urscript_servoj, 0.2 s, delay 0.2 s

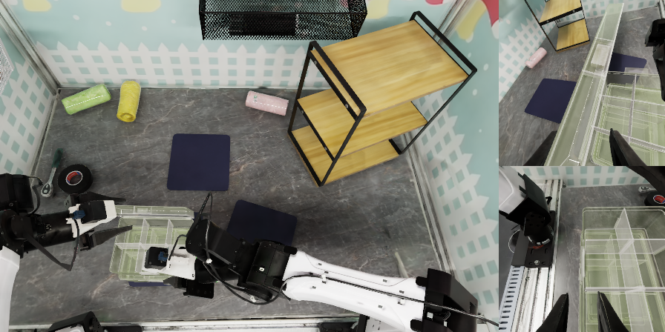R joints 68 90 64 -15 -17 -13, 121 121 178, 1 77 -64, 100 -2 -1, 28. L joints 16 62 56 -68 61 91, 222 219 234, 38 -79 -48, -92 -28 -28, 50. Camera -5 -3 863, 47 -5 -88, -2 -100 4
servoj([1.1808, 1.5641, 1.1143, -0.2702, -0.2895, -0.2254]) # right
rq_move(179) # right
servoj([0.2793, 1.0861, 0.9779, -1.1911, 1.0594, 1.5862]) # left
rq_move(118) # left

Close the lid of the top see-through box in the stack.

servoj([1.2161, 1.5248, 1.2893, -0.4563, -0.2566, -0.2038]) # right
rq_move(177) # right
servoj([0.2793, 1.0861, 0.9779, -1.1908, 1.0594, 1.5841]) # left
rq_move(117) # left
